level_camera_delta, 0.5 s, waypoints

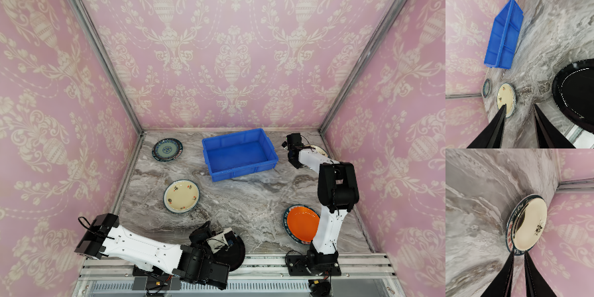R 424 824 589, 57 72 40, 59 -70 40, 17. L -49 739 214, 21 54 81, 41 71 -58, 42. Camera 893, 0 78 63, 100 0 0

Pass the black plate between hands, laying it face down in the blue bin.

R429456415476501534507 L500500500500500500501
